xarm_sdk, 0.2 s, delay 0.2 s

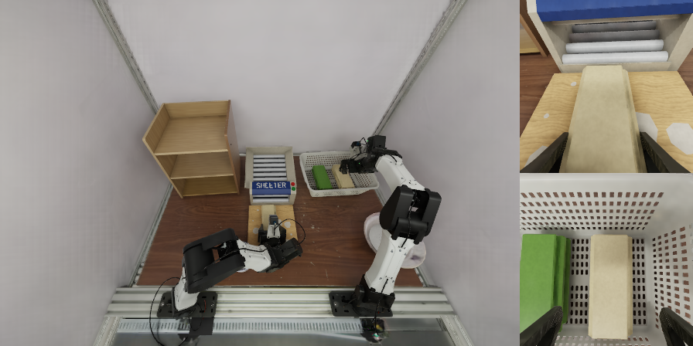R 535 -404 130, 52 2 -86, 4 -100 0, 90. L 280 2 31, 90 8 -43, 5 -100 -8, 71. Camera -42 39 795, 64 1 -77, 0 -100 -1
right.set_servo_cartesian([534.7, -404.2, 130.4, -179.8, -31.2, 2.2])
right.set_gripper_position(845)
left.set_servo_cartesian([280.3, 2.0, 31.3, -169.8, -64.2, -6.5])
left.set_gripper_position(665)

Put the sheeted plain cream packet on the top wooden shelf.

right.set_servo_cartesian([534.4, -404.4, 130.5, -179.9, -31.1, 2.2])
right.set_gripper_position(847)
left.set_servo_cartesian([279.8, -7.1, 60.1, -176.6, -67.4, 0.2])
left.set_gripper_position(604)
